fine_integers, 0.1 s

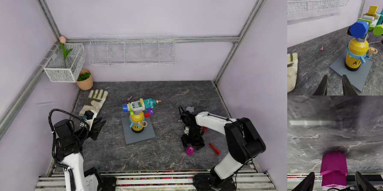R 168 -217 41, -36 -2 -93, 2 -100 1, 70. L 256 272 229, 76 -58 -29, -61 -79 -1, 23. Camera -110 67 878, 63 -2 -77, -2 -100 0
16765,-21686,4051,30698,339,-5742,6956,25571,27208,22894,21420,-7352,15892,2253

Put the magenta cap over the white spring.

16861,-21560,2658,30757,587,-5561,6970,25566,27207,22893,21422,-7348,15889,2230
